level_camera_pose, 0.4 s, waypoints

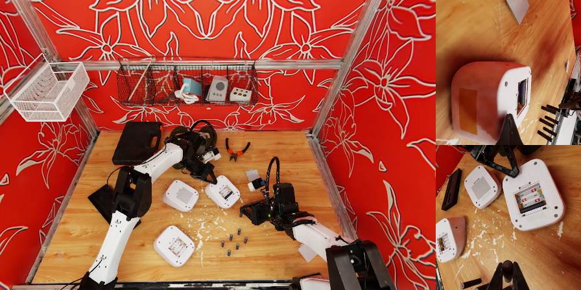R 98 785 383, -72 57 39, 68 50 53, 9. L -12 807 517, 68 71 -21, 55 -67 -50, 0. Camera 873, 0 75 67, 100 0 0
R524696346428557539568550553009 L497702379568571479555433450000

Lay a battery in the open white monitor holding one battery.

R523696354441572536580558515000 L495707379563574478559436451000
